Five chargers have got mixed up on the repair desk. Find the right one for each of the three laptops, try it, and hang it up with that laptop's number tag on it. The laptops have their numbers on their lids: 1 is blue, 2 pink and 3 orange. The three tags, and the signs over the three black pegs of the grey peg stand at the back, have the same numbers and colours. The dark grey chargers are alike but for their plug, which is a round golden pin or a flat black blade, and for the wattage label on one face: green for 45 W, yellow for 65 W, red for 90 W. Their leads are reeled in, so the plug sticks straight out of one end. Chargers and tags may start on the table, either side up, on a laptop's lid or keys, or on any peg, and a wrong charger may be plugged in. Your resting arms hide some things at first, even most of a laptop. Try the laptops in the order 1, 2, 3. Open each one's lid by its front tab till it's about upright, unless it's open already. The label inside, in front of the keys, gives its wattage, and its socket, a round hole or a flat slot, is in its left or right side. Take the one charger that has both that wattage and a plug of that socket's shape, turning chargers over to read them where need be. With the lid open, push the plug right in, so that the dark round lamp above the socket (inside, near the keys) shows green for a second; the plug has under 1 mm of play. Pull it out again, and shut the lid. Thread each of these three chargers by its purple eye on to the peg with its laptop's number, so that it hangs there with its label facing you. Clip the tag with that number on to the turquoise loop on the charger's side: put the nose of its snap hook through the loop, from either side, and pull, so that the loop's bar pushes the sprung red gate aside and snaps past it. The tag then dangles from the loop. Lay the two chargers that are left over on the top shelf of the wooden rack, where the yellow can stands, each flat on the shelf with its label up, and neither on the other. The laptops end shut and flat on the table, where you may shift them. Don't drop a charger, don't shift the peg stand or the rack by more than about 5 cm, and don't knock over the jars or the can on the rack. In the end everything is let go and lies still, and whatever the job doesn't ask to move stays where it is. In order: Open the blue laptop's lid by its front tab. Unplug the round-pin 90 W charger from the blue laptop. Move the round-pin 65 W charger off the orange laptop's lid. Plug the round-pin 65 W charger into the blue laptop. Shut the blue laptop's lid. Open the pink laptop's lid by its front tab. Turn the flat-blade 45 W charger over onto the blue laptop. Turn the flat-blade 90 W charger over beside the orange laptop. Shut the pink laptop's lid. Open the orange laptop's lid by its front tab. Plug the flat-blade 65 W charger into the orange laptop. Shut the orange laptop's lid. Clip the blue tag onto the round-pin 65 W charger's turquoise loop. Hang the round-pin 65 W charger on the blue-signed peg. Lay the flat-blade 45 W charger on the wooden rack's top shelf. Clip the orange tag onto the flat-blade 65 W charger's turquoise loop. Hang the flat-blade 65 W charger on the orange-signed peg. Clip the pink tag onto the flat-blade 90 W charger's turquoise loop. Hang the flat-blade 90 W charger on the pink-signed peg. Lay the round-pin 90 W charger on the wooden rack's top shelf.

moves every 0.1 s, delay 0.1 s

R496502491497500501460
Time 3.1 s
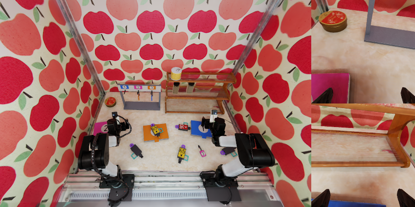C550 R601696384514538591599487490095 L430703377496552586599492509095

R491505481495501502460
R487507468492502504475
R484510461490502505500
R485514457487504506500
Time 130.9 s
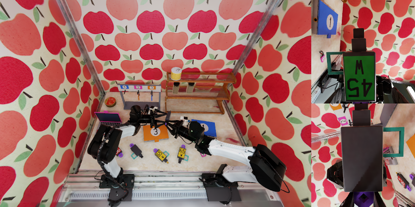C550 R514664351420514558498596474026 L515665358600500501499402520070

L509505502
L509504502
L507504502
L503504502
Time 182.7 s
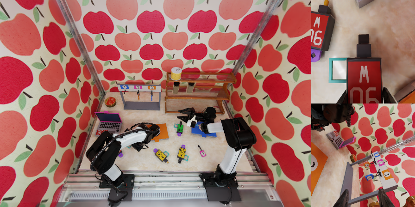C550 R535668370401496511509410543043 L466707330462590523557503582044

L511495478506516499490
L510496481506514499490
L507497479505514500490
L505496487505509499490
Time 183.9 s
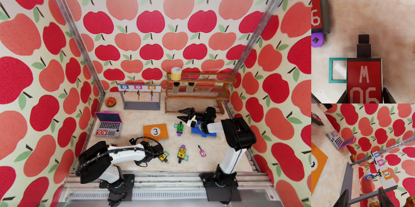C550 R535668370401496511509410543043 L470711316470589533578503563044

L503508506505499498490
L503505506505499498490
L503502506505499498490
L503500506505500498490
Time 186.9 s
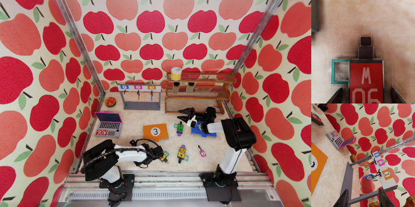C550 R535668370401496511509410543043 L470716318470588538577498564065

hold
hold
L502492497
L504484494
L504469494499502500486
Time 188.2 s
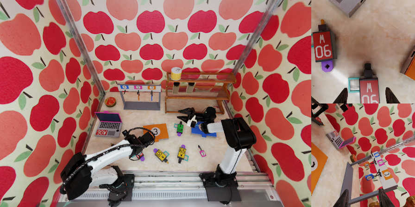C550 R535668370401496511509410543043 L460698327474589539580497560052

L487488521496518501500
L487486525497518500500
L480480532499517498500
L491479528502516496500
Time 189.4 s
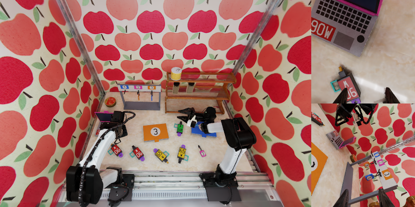C550 R535668370401496511509410543043 L435688346485594532594503534052

L488475534505516498500
L485475535505516498500
L476472540505516498500
L483477531505513498500
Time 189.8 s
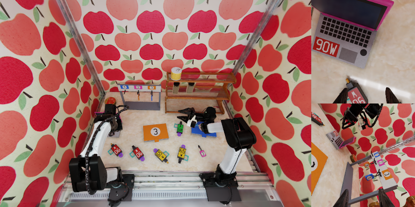C550 R535668370401495511509410543043 L427684354489594532597503525052

L485477529504515498500
L484476530503516498500
L475473536504515498500
L482477528505512498500
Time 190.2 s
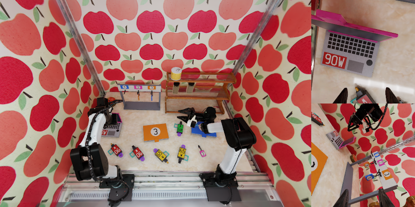C550 R535668370401495511509410543043 L422680361493595531599502516052

L485479525504513498500
L487479523503513498500
L483478527504512498500
L484480524504511499500
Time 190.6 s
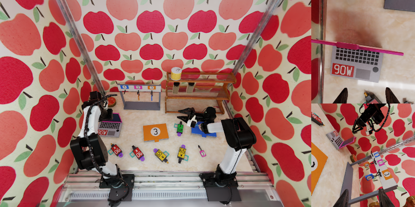C550 R535668370401495511509410543043 L415676368497595531600501508052

L488482519504510498500
L494485515504509498500
L494486513505507498500
L495486512505506498500
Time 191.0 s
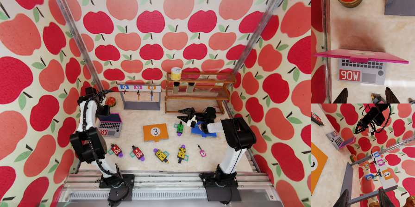C550 R535668370401495511509410543043 L411674372500596530600500501052

L493486514505506499500
L493485516505505499500
L493486515505505499500
L493486514505505498500
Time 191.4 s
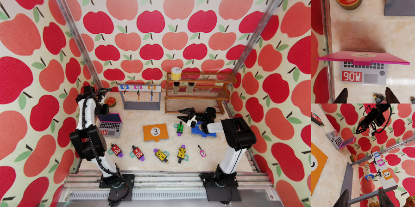C550 R535668370401495511509410543043 L409673374500596529600500498052

L493487512505505498500
L495488511506504498500
L498489509506503498500
L499490509506503499500
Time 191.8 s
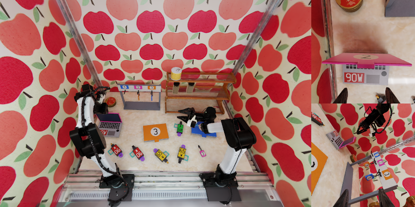C550 R535668370401495511509410543043 L407672375501596529600500496052

L499490509506503499500
L499490509506503499500
L499490509506502499500
L498492507504501499500
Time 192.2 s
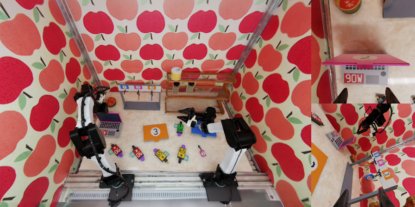C550 R535668370401495511509410543043 L407671376503595531600499494052

L499495506503501500500
L499498504
hold
hold
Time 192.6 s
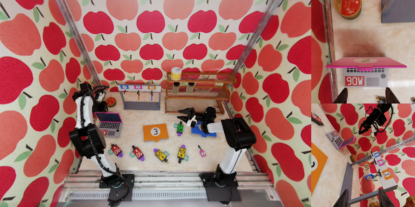C550 R535668370401495511509410543043 L407669378504594534600499493052

L500502500
L500502499
L500502499
L500502499
L500502499
L500502499
L500502499
L500502499
L502506501
L504511504
L504517507498500500500
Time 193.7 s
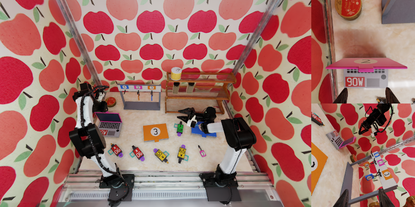C550 R535668370401495511509410543043 L407670378504594534600499493052

L503519509
L503519510
L503514507
L502510506
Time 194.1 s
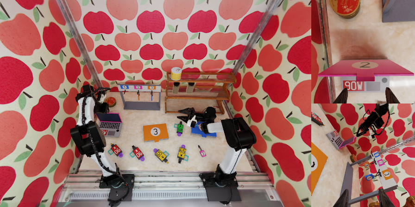C550 R535668370401495511509410543043 L407676380505595532600498492052

L501507506
L502508506
L502510505
L502509504
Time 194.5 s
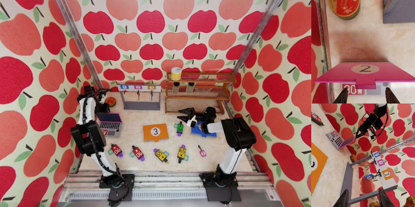C550 R535668370401495511509410543043 L408678382504594533600498492052

L502508503
L502508503
L502506502
L502504502
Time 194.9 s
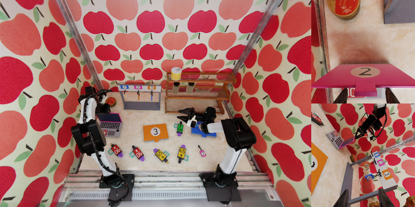C550 R535668370401495511509410543043 L407680382504594533600498492052

L502502501
L502502501
L502501501
L502502500
L502502500
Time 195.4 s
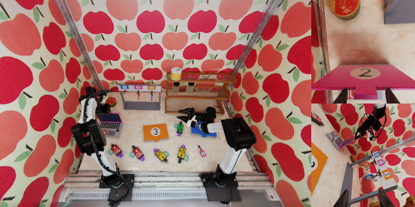C550 R535668370401495511509410543043 L408681383504594533600498493052

hold
hold
hold
L500500499499500500460
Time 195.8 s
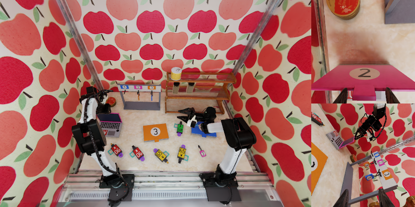C550 R535668370401495511509410543043 L408681383503595532600499493052

L500500500499501500460
L500500500500501500468
L501500500500501500471
L501500500500501500470
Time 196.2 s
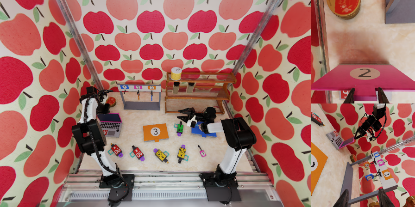C550 R535668370401495511509410543043 L408681383503595532600499494031

L501500500500501500470
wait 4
L499500492506500499490
L497500484513500499490
L497501478519500499490
L498502477522500499490
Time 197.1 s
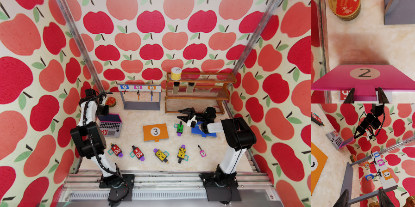C550 R535668370401495511509410543043 L408681379503590542600499494031

L498503478522500499490
L498504478522500499490
L498505479522501499490
L498507479522501499490
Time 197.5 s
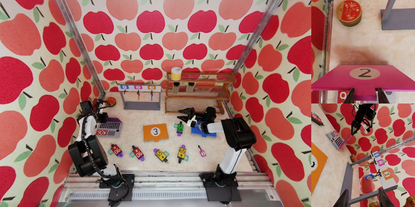C550 R535668370401495511509410543043 L407683372504580560600500494031

L498507480520501499490
L499507483518501499490
L499506486515501499490
L499504490510501499490
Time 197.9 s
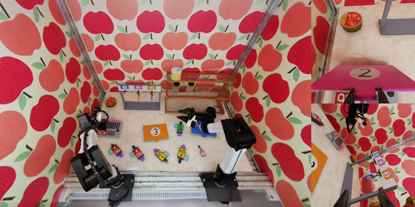C550 R535668370401495511509410543043 L407686366505564577600500494031

L500504492508501499490
L500504492508500499490
L500505491509500499490
L500505491509500499490
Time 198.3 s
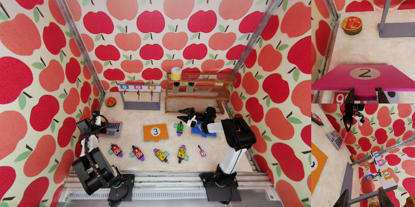C550 R535668370401495511509410543043 L407687364505558581600501493031

L500505491509500499490
L500504493507500499490
L500502495505500499490
L500501497
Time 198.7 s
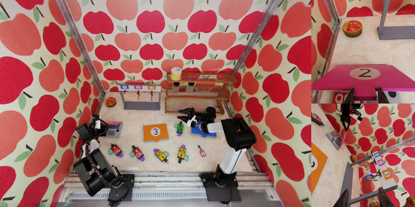C550 R535668370401495511509410543043 L407689362505551586600501493031

L500500497
L500500498
L500500498
L500500498
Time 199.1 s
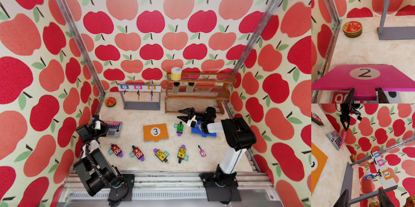C550 R535668370401495511509410543043 L407689362506550586600501493031

hold
hold
hold
hold
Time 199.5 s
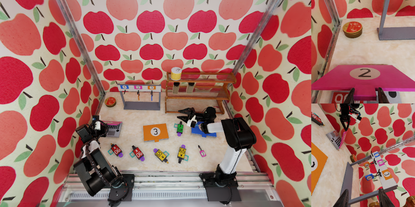C550 R535668370401495511509410543043 L407689361506550586600501493031

R497502497497502501509 L500505493494500500507
R493504494495505502509 L500512486488500501500
R490509491489511503505 L499519481483499501500
R486511487486515503500 L499523479479499501500
R486509488485519504500 L500527479477499501500
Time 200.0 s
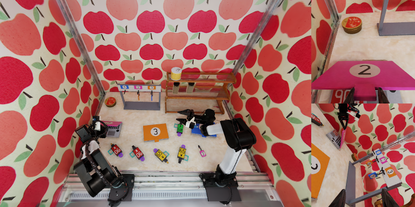C550 R533671368401496517512414549051 L407691359506555583600501492031

R487508492484521504500 L500532478475500501500
R489510495483523504500 L500536478473499501500
R490512496482524504500 L501540478472499501500
R492513496481525504500 L501545477470498501500
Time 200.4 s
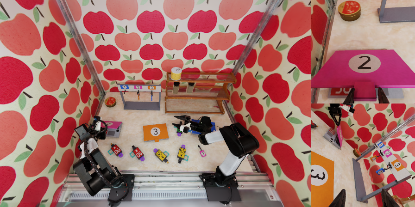C550 R528674362405498533522423559051 L407695356506567574600500491031

R493514497480525505500 L501546478470498502500
R494515498480526505500 L501542482471499502500
R495516498480526505500 L500535487474500503500
R496516497480527504500 L500532490478500503500
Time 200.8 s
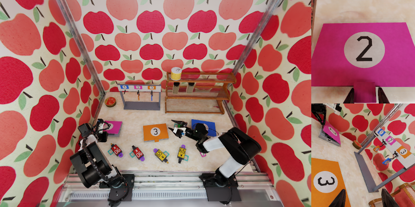C550 R522679357413503550536435567051 L407707351505583555600498493031

R497516497480527504500 L500531492482500503500
R499516497480527504500 L500521493488500502500
R500518497480527504500 L500513494491500501500
R500519496480527504500 L500509495493500501500
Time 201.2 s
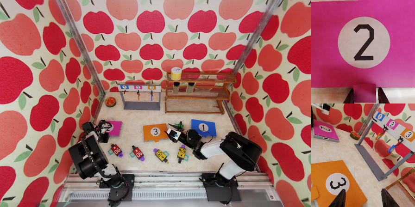C550 R517683353425513565551450570051 L407713350504589545600499493031

R498516496481527504500 L500509495493500501500
R497512497482527505500 L500509495493500501500
R497511497482528506500 L500509495493500501500
R498512495481528505500 L500509495493500501500
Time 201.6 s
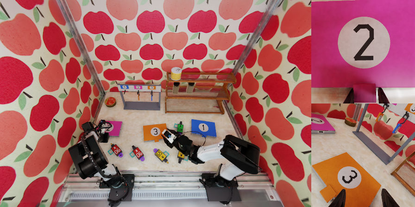C550 R513690348441527576568465565051 L407713350505589545600499493031

R498515493481527505500 L500509495493500501500
R499519491481526503500 L500509495493500501500
R500524490480526502500 L500509495493500501500
R500528489480525501500 L500509495493500501500
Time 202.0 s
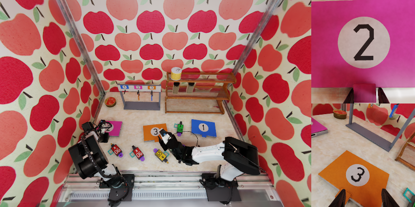C550 R508691345456539581582481553051 L407713350505589545600498493031

R500528487480525501500 L500509495493500501500
R500527486480525500500 L500509495493500501500
R501525486482524500500 L500509495493500501500
R506521489486519499500 L500509495493500501500
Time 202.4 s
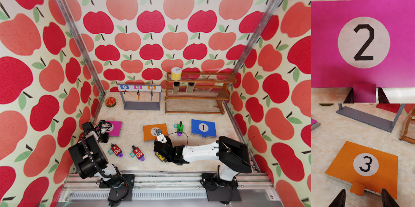C550 R504696342470553579591492540051 L407713350505589545600498493031

R509520490489516498500 L500509495493500501500
R509518491490514497500 L500509495493500501500
R503514492492512498500 L500509495493500501500
R501511492492511499500 L500509495493500501500
